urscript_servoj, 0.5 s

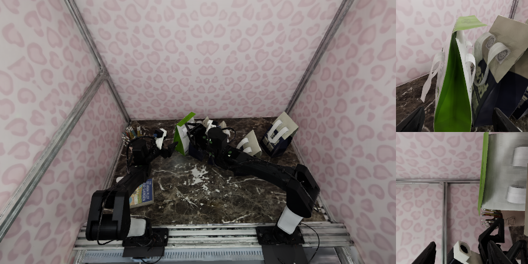R joints 49 100 78 17 8 87, 383 103 317, 74 67 -10, -5 -9 -99, 53. L joints 0 80 38 30 39 9, 401 199 212, 76 -62 -17, -63 -77 0, 72. Camera -110 57 893, 64 0 -77, -1 -100 -1
servoj([0.8465, 1.7436, 1.3546, 0.3044, 0.1334, 1.5234]) # right
rq_move(103) # right
servoj([0.0013, 1.4017, 0.6605, 0.5231, 0.6747, 0.1526]) # left
rq_move(50) # left

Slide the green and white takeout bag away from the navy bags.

servoj([0.8187, 1.7731, 1.4121, 0.2758, 0.0719, 1.5053]) # right
rq_move(102) # right
servoj([0.0311, 1.4403, 0.6806, 0.5064, 0.7233, 0.1639]) # left
rq_move(52) # left
